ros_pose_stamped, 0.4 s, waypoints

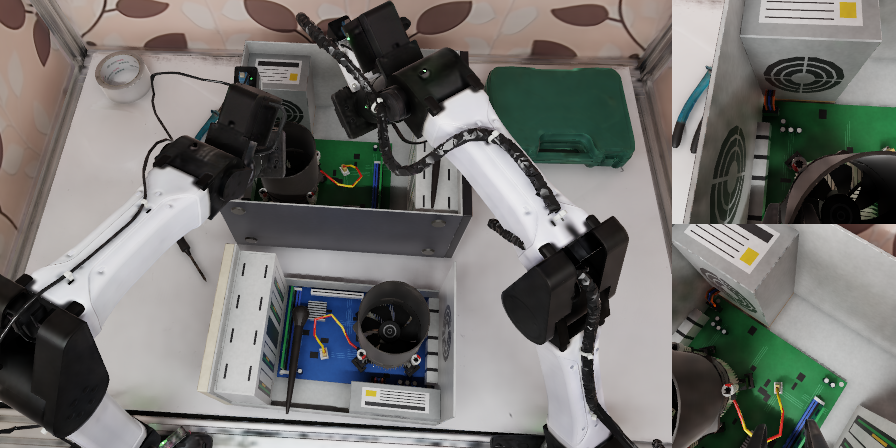R 478 -9 204, 50 30 -81, 50 -87 -2, 19. L 439 139 166, 65 0 -76, -2 -100 -2, 9. Camera -3 1 857, 41 2 -91, 0 -100 -2
right_pose: {position: {x: 0.4780, y: -0.0094, z: 0.2040}, orientation: {x: -0.920, y: -0.244, z: -0.292, w: 0.088}}
right_gripper: {position: 0.0188}
left_pose: {position: {x: 0.4386, y: 0.1385, z: 0.1657}, orientation: {x: -0.938, y: 0.013, z: -0.347, w: 0.005}}
left_gripper: {position: 0.0090}

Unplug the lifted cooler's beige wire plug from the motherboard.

right_pose: {position: {x: 0.4780, y: -0.0094, z: 0.2040}, orientation: {x: -0.920, y: -0.245, z: -0.293, w: 0.088}}
right_gripper: {position: 0.0181}
left_pose: {position: {x: 0.4412, y: 0.1371, z: 0.1893}, orientation: {x: -0.931, y: 0.016, z: -0.364, w: -0.002}}
left_gripper: {position: 0.0000}
